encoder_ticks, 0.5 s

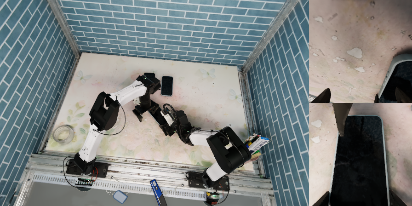R joints 36 94 30 19 -8 -7, 289 -72 13, 49 51 -70, 72 -69 0, 74. L joints -35 131 109 -77 13 -80, 305 39 41, -27 -9 -96, 70 -70 -12, 89. Camera -128 -24 988, 48 3 -88, 10 -100 2
2453,3116,2389,2268,1959,1969,74,1651,3539,3283,1176,2201,1134,89

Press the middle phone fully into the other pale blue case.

2457,3092,2400,2226,1982,1982,64,1731,3271,2964,1283,2193,1219,90
